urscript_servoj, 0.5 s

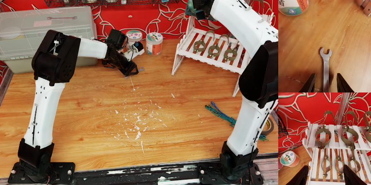R joints 21 101 106 -46 39 27, 471 -243 327, 78 -38 -51, -43 -90 1, 61. L joints -25 130 92 -17 19 24, 478 16 23, 35 -53 -77, -83 -56 1, 37. Camera -254 -4 708, 65 -1 -76, 0 -100 1
servoj([0.3705, 1.7568, 1.8499, -0.7974, 0.6738, 0.4674]) # right
rq_move(85) # right
servoj([-0.4439, 2.2770, 1.6135, -0.2927, 0.3252, 0.4272]) # left
rq_move(153) # left

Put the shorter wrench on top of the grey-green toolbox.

rq_move(88) # right
servoj([-0.4439, 2.2793, 1.5953, -0.2848, 0.3097, 0.4272]) # left
rq_move(152) # left
